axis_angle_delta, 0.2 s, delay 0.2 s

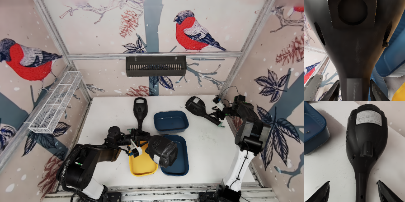R 504 -387 112, 47 59 -66, 78 -62 1, 72. L 272 65 187, 13 -99 -3, -32 -2 -95, 44. Camera -93 43 896, 67 0 -74, -1 -100 0

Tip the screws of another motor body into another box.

right gripper: 7.3
left position: -1.3 0.0 -0.4; rotation: 0.08 0.46 -0.88 4.2; gripper: 0.0
